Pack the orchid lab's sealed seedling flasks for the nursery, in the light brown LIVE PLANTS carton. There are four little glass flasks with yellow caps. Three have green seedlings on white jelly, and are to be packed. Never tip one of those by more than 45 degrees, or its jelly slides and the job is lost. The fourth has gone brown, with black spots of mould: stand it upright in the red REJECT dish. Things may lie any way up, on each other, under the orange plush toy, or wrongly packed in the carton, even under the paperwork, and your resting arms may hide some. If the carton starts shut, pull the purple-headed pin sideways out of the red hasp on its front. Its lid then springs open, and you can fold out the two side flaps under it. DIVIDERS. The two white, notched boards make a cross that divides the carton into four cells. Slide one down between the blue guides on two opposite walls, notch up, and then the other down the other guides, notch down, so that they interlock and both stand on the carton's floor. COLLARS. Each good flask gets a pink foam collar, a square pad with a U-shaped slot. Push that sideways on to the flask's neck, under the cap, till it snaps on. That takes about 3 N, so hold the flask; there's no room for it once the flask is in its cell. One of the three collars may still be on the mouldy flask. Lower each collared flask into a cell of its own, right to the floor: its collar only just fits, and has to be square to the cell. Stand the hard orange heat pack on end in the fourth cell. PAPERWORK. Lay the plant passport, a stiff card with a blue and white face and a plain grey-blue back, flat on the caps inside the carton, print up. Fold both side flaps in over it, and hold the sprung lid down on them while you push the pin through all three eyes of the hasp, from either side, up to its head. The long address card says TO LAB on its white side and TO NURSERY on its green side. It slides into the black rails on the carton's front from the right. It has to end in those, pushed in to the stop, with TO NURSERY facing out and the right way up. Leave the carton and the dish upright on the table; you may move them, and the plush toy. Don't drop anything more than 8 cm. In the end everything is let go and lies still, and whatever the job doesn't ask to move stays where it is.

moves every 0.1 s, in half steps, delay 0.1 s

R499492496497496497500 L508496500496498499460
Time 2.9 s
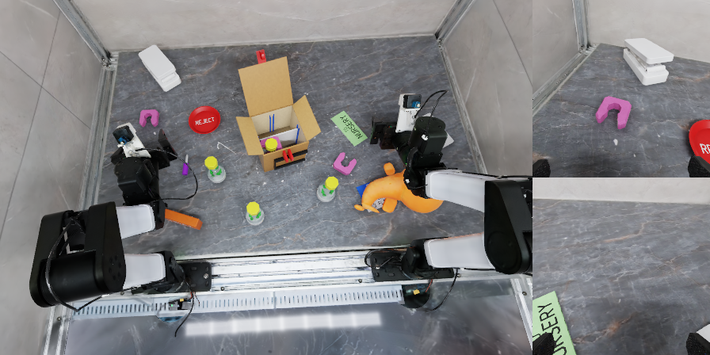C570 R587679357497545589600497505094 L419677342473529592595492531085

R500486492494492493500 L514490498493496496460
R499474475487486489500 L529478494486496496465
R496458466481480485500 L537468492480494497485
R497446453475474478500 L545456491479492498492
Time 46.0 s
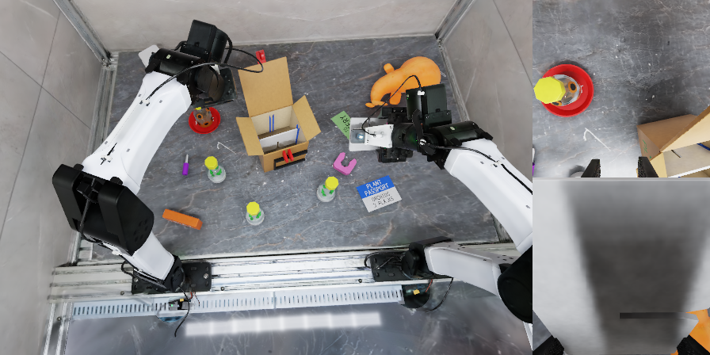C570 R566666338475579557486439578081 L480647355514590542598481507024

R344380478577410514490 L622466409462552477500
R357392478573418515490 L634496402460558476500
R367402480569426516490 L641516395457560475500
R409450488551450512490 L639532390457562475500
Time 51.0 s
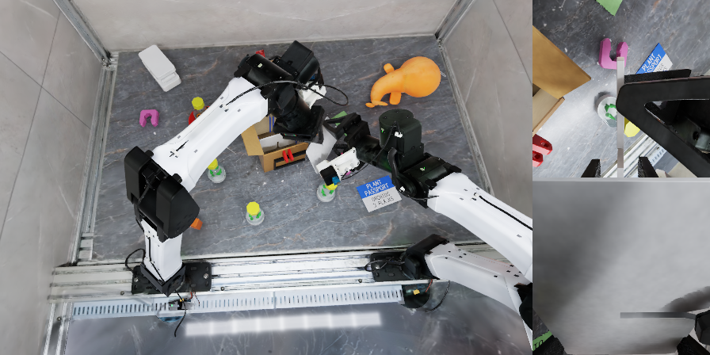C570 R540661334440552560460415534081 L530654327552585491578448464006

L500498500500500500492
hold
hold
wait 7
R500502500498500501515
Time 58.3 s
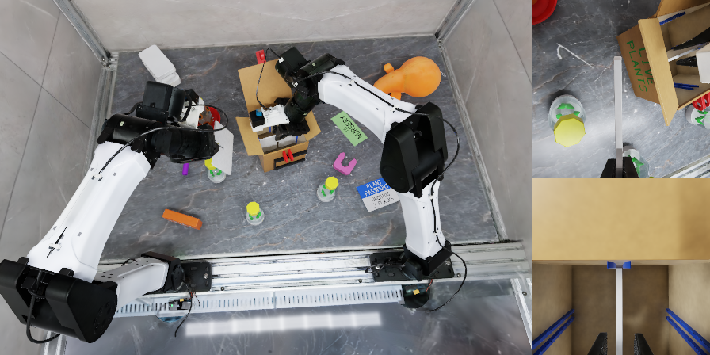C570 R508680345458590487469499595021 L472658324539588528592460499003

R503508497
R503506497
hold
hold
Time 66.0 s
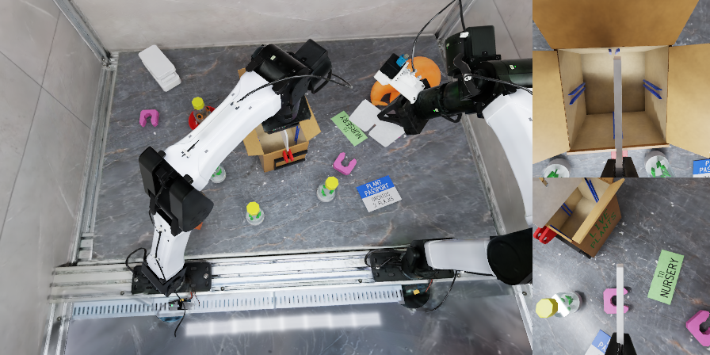C570 R565643337449582527561512578003 L511656339500597524595492529004

R501502504500502506498 L487480512510494499497
L487480512511494501497
L486480510511494501498
L486480510511494501498
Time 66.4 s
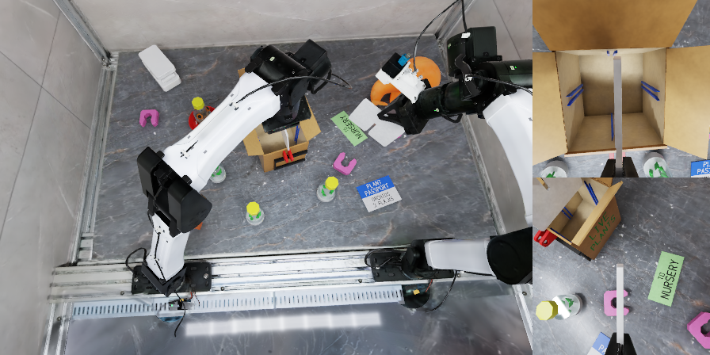C570 R566643338448581527561514578003 L511655340501597525595492529004

L486480508509496502498
L488480508509496502498
L489482505506498500498
L493486504
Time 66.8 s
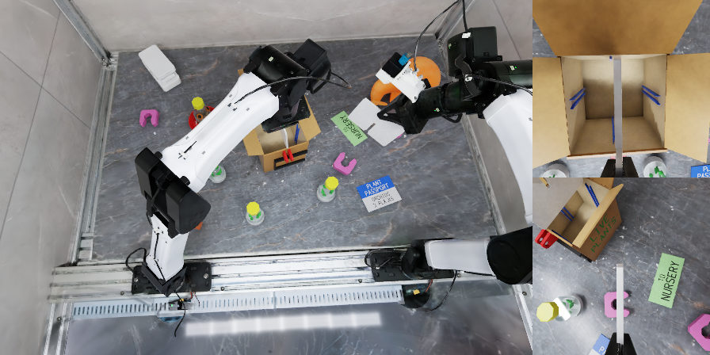C570 R565643338447580527561514578003 L510653341500596529595491530004

L496494501
hold
hold
hold
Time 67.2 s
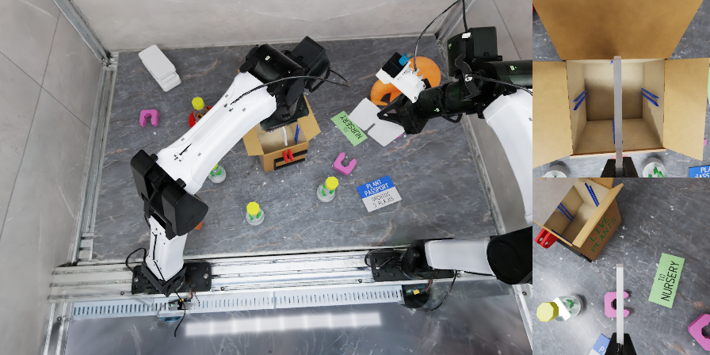C570 R565643338447580527561514578003 L509653341500596529595491531003

L499510502
L501514502499498502498
L501518502
L501518504
L503518503
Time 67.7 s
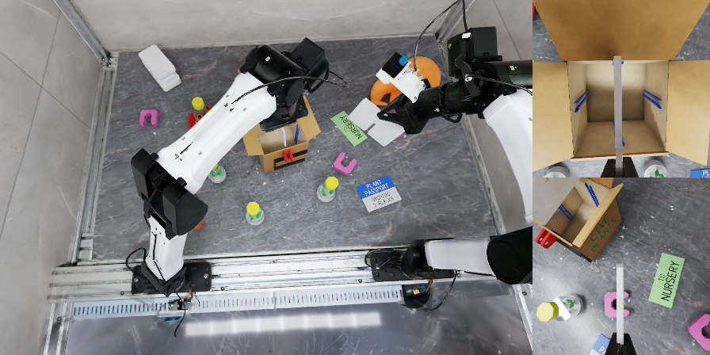C570 R565643338447580527561514578003 L509655341499596529595492532003

L503510503
L503502503
hold
hold
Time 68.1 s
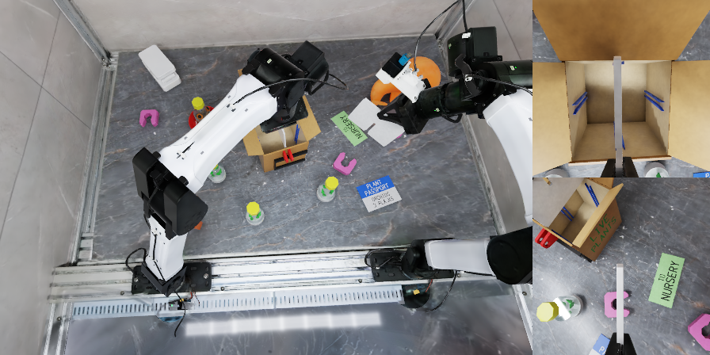C570 R565643338447580527561514578003 L509656341499596529595492532003

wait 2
L502508499499500502498
L504512499
L504524499497502505498
L506536498498502507498
L508546500496502509498
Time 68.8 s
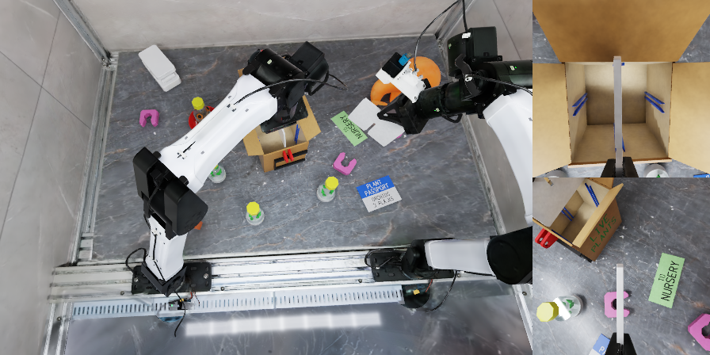C570 R565643338447580527561514578003 L508657341497596529594493532003

L511548501496502509498
L514554504496502509498
L514568506497502511498
L514582506497502511498
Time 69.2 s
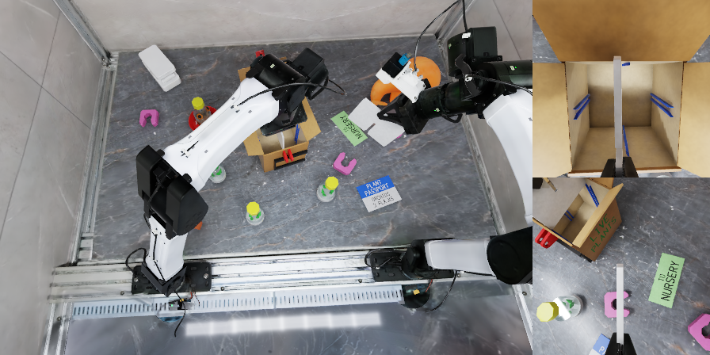C570 R565643338447580527561514578003 L508660341494595530595496532003

L514596504493500510498
L516612506492502509498
L516630506490502507498
L516646506488502510498
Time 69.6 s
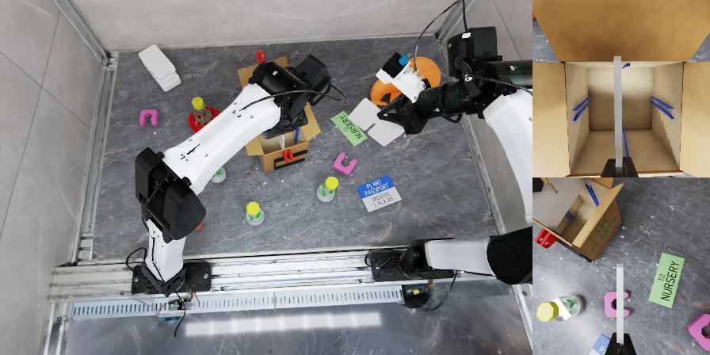C570 R565643338447580527561514578003 L508661341495594534594493532003

L519662507484502511498
L519668507483502513498
L521664509482502511498
L521662509480502512498
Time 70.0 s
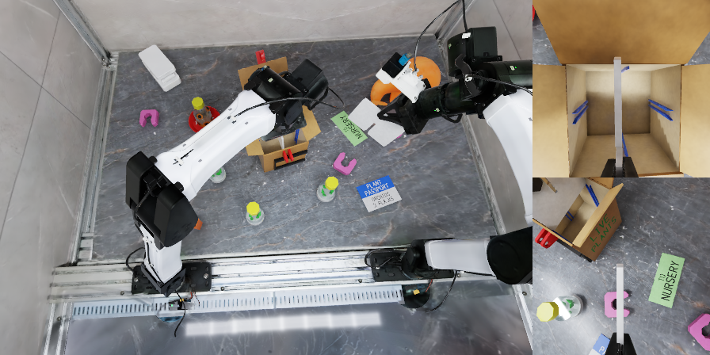C570 R565643338447580527561514578003 L508661341496593537594492532003

L521662509478502510498
L521662507476502511498
L521662507476502509498
L521662507476502509498
L521662507476502509498
L521662507476502511498
L521662507476502511498
L521662507476502511498
L521662507476502509498
L521662507476502509498
L521662507476502509498
L521662507476502511498
L521662507476502511498
L521662507476502511498
L521662507476502509498
L521662507476502509498
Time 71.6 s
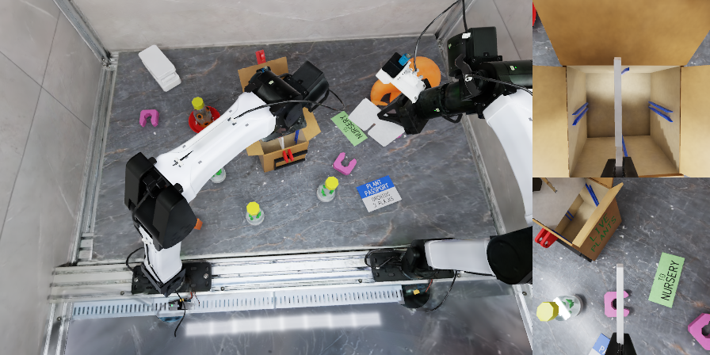C570 R566643338447581527561514578003 L508661341495592538594492532003

L500500500500500500498
hold
L502518499
L502520499
L502514499
L500504500498500501498
L500500500
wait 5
L498494499
L497486497497500503498
L495472495494500502498
L495464495490502503498
L499478498485502498498
L505494496478506496498
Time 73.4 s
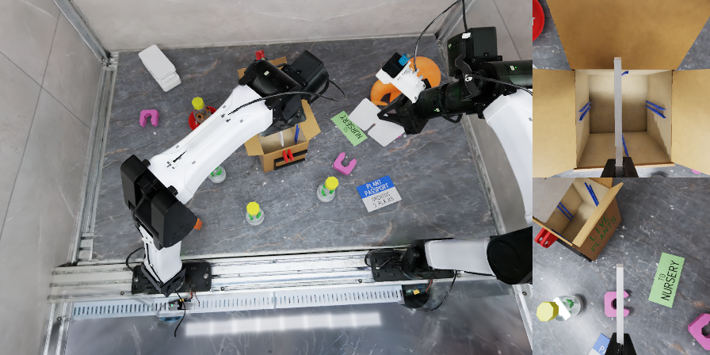C570 R566643338447581527561514578003 L507652342497593538594490533003

L509508493480506495498
L514512492484508496498
L514514490489506497498
L515512494491506498498
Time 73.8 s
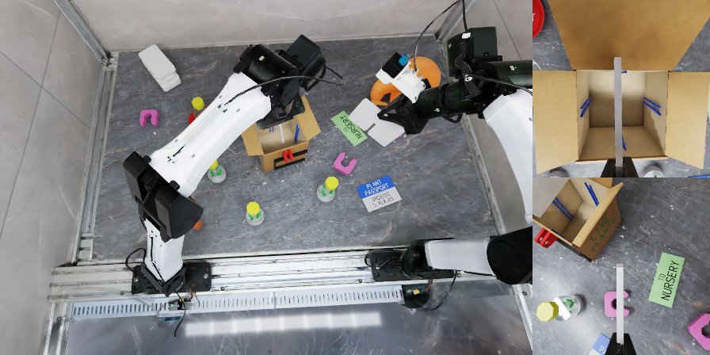C570 R566643338447581527561514578003 L507651342499594533594489534003

L513514496494506500498
L512514497494506500498
L512516497494506500498
L512516497494506500498
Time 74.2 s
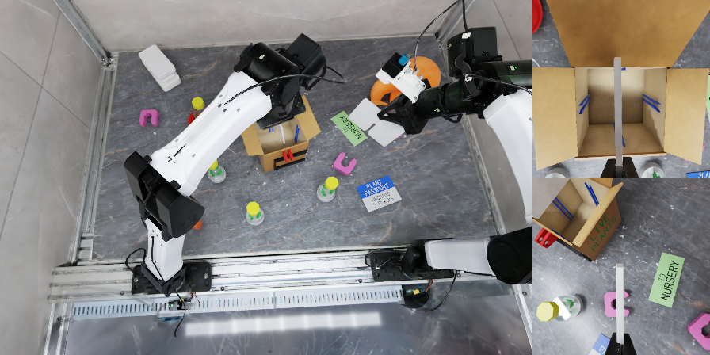C570 R566643338447581527561514578003 L507651342499595531594490533003

L510514499
L506508498
L504500499
L502496499
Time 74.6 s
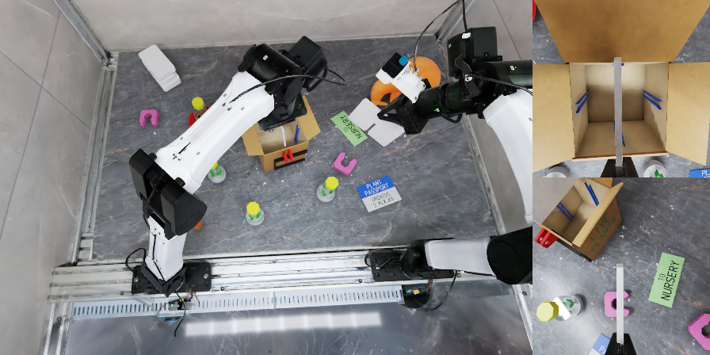C570 R566643338447581527561514578003 L508653341500596529594491531003

hold
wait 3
L502504499502500501498
L504510501505500503498
L504516501505498505498
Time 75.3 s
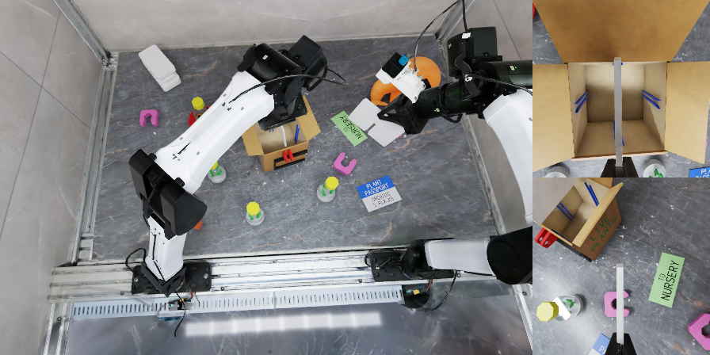C570 R566643338447581527561514578003 L509653342500596530594490531003

L501520504506498507498
L499514502506498507498
L501510502505498505498
L499506502505498503498
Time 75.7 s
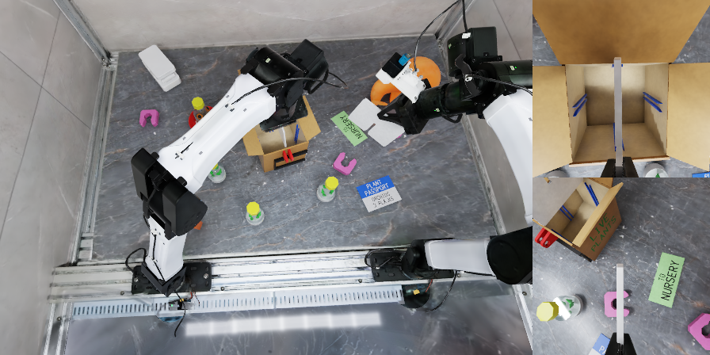C570 R566643338447581527561514578003 L509655342499595530595491531003

L498506501505498503498
L498504501505498503498
L498502499505498503498
hold
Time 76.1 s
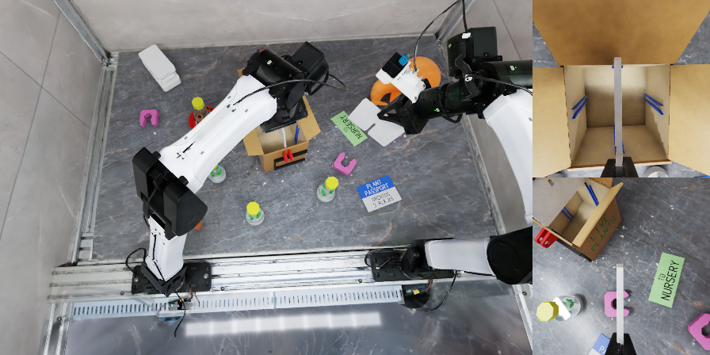C570 R566643338447581527561514578003 L509657342497595531595493531003

L498494501
L498490501
L498488501
L498488499
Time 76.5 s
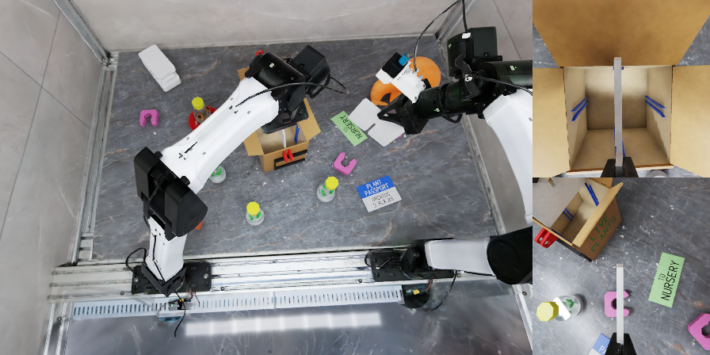C570 R566643338447581527561514578003 L509657342497595532595492531003

L498492499
hold
hold
L500504500
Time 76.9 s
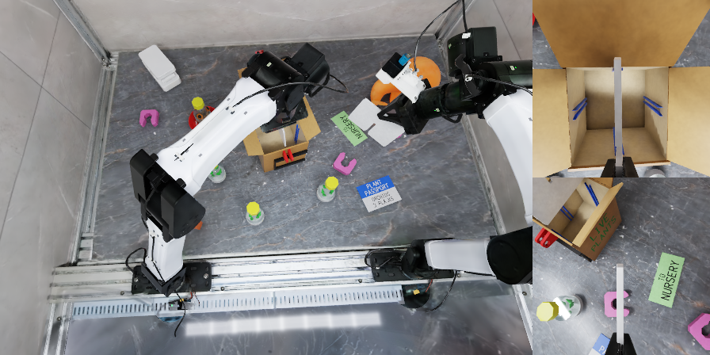C570 R566643338447581527561514578003 L509655342498594533595491531003

L500504500
L500508500
L502514499499500502498
L502524499497500505498
L504532501500500506498
L507542502500500508498
L509550502499500511498
